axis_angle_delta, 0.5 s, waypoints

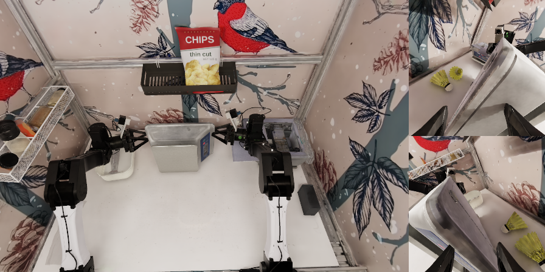R 550 -148 175, 24 97 -5, 89 -24 -38, 48. L 535 171 170, 28 -96 -6, -88 -28 37, 65. Camera -125 -85 900, 67 -1 -74, -3 -100 -1

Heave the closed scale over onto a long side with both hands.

right position: -0.3 -3.0 1.5; rotation: -0.38 -0.90 0.21 0.2; gripper: 8.0
left position: -0.3 2.4 0.0; rotation: -0.14 -0.60 -0.79 0.3; gripper: 6.5
